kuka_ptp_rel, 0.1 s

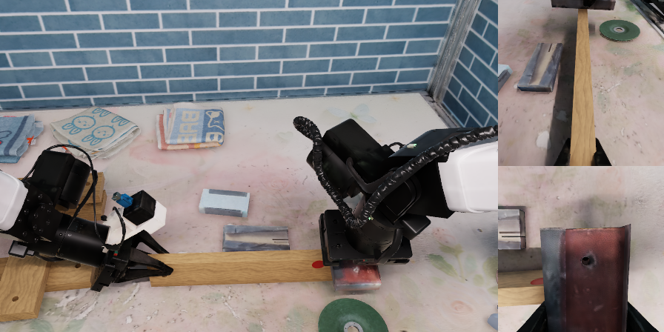R joints 39 78 46 -41 15 36, 239 -169 77, 37 -3 -93, 0 -100 3, 62. L joints -13 98 33 0 58 62, 243 101 46, 3 -87 -49, -100 -3 -1, 18. Camera -124 1 561, 75 -4 -66, -3 -100 3

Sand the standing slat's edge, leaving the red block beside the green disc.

R: PTP_REL {A1 1.60, A2 1.50, A3 1.20, A4 0.52, A5 -0.56, A6 1.97}
R: GRIP(21.8)
L: GRIP(0.0)
